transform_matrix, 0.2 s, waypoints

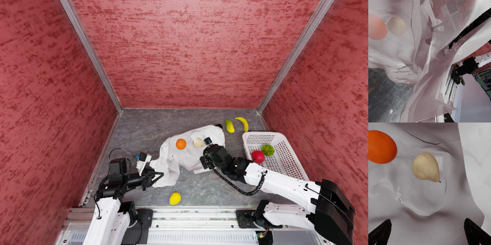R 282 -87 123, 68 18 -71, 43 -88 18, 90. L 160 165 161, 33 -90 -28, -62 -43 65, 14. Camera -51 57 799, 63 0 -77, 0 -100 1
right matrix: 0.595 0.432 0.678 0.282 0.432 -0.883 0.183 -0.087 0.677 0.184 -0.712 0.123; gripper: 0.090
left matrix: 0.712 -0.622 0.325 0.160 0.036 -0.430 -0.902 0.165 0.701 0.654 -0.284 0.161; gripper: 0.014

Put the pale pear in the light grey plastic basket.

right matrix: 0.515 0.457 0.725 0.302 0.436 -0.868 0.238 -0.069 0.738 0.193 -0.646 0.111; gripper: 0.091
left matrix: 0.710 -0.626 0.323 0.160 0.036 -0.426 -0.904 0.165 0.703 0.653 -0.280 0.160; gripper: 0.000
